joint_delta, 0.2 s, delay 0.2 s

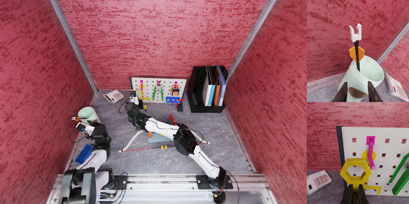R joints 57 144 125 15 58 2, 468 165 234, 100 -1 -4, -1 -100 3, 8. L joints 5 64 14 43 -46 -31, 284 454 182, 62 78 -8, 73 -53 43, 33. Camera -111 64 879, 63 -2 -77, -1 -100 2

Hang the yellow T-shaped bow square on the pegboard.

R500538455702584435492 L500500500500500500499
